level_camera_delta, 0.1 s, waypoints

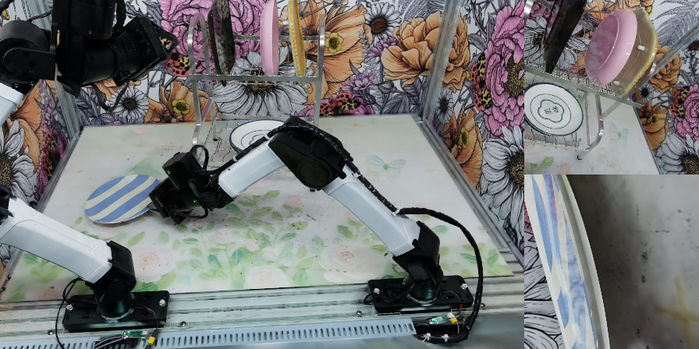R -280 732 835, -76 53 38, 47 85 -24, 4. L -163 273 706, 44 24 87, 78 -58 -23, 36. Camera 763, -1 61 80, 100 1 0

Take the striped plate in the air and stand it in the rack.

R498464504505500506496 L500500500500500501501
